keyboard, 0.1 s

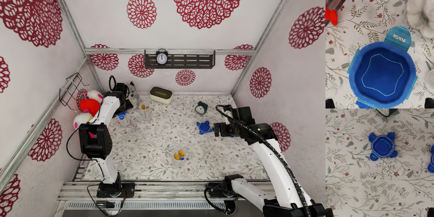R 320 618 379, -5 82 57, 100 0 9, 92. L -272 697 559, -25 90 36, 80 -2 59, 93. Camera 879, 0 77 64, 100 0 0

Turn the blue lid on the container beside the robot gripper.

L> a3 f1 w8 q4
